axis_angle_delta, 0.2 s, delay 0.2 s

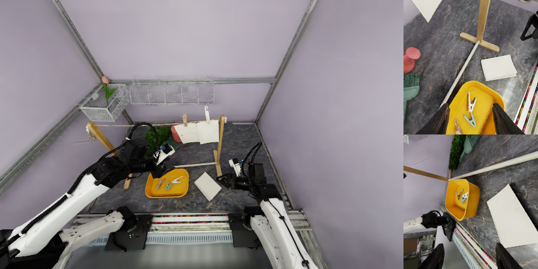R 165 -163 163, 31 83 -46, 19 -53 -82, 61. L 214 89 254, 38 -62 -69, -85 -53 0, 52. Camera -49 -63 792, 64 0 -77, -1 -100 0

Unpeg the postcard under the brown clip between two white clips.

right position: 2.6 3.8 6.2; rotation: 0.52 -0.50 -0.69 20.0; gripper: 6.2
left position: -0.2 0.0 9.4; rotation: -0.59 -0.49 -0.64 12.2; gripper: 5.8
